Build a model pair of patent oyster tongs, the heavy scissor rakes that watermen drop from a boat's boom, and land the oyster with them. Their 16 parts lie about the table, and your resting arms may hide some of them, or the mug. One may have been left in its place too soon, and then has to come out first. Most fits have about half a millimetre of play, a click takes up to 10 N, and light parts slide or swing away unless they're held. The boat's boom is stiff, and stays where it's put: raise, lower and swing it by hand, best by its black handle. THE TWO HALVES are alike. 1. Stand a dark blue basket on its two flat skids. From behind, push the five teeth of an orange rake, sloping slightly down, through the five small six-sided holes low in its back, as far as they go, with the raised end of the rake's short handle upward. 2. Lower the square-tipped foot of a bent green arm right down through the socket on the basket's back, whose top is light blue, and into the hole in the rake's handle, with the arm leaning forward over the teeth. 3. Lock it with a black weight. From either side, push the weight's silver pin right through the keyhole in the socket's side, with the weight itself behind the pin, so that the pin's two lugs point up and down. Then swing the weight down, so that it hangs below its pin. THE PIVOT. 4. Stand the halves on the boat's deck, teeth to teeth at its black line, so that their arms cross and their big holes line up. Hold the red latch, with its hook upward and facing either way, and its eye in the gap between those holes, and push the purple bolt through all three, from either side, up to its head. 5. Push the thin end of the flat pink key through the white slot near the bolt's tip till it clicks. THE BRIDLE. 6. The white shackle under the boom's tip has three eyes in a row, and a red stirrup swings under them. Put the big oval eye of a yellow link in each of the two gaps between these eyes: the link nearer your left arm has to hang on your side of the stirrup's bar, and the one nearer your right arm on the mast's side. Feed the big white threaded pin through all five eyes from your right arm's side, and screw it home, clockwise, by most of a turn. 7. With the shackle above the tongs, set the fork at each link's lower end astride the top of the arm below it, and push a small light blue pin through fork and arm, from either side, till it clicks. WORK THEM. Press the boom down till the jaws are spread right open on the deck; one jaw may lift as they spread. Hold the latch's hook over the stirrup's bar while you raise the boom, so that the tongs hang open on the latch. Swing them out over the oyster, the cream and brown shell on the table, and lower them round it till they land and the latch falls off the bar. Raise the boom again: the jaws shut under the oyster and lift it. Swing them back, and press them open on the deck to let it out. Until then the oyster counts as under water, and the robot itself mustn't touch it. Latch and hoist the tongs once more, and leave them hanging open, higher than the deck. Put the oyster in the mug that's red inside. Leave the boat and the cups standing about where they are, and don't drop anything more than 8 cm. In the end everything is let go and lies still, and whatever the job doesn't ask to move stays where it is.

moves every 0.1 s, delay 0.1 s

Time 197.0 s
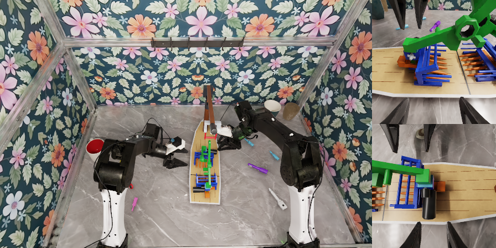C551 R537704384438578497506509599033 L502711373593537494495498400066

R499491501 L501495501
R497498499
R497503498
R498504498 L500502500
R498504499
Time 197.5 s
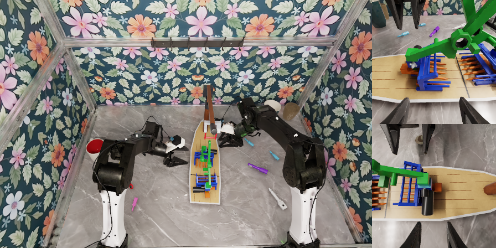C551 R537699385437577499506506600033 L503708374594535494493501400066

R499504499
R499504499 L500502500
R500504499 L500502500
R500504500 L500502500
R500504500 L500502500
R500504500 L500502500
R500504500 L498491494507500501500
R500504500 L497480488515501501500
R500504500 L499470481523502501486
R500504500 L503463481528502501486
R500504500 L512463481530501500475
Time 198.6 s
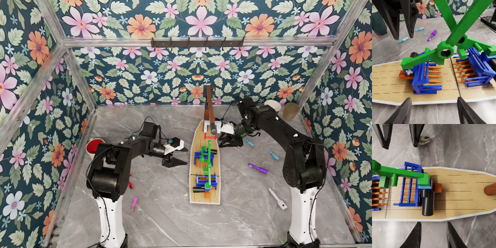C551 R537699385436577499506506600033 L502701369594535497492512401057

R501503500 L519467481529500499483
R500503500 L529468480529500497491
R500503500 L533465482528498495500
R500502500 L524474493520496496500
L513484503513495498500
